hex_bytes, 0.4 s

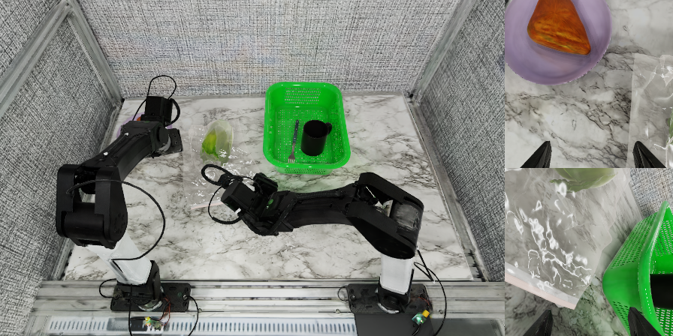R -9 775 470, -5 55 84, 50 -71 49, 58. L -295 740 593, -22 83 52, 96 9 27, 65. Camera 863, -2 83 56, 100 3 0

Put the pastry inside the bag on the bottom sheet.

7E084083C6B982F4C84698AB7F6A15AA88725312E5
